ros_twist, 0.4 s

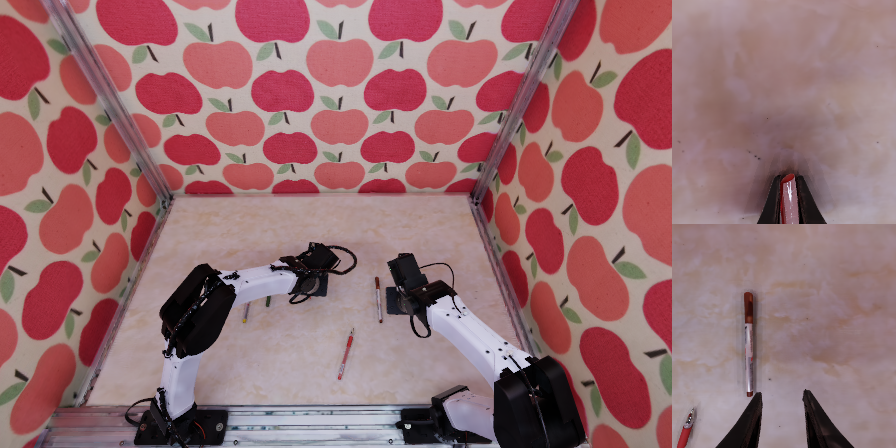R 276 -227 88, 45 0 -89, 0 -100 0, 34. L 367 17 14, 44 -4 -90, -11 -99 -1, 14. Camera -117 -56 886, 64 0 -77, -1 -100 -1

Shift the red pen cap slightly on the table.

right_twist: {linear: {x: 0.000, y: 0.000, z: 0.000}, angular: {x: 0.00, y: 0.00, z: 0.00}}
right_gripper: {position: 0.035}
left_twist: {linear: {x: -0.004, y: -0.002, z: 0.150}, angular: {x: 0.01, y: 0.03, z: -0.06}}
left_gripper: {position: 0.000}
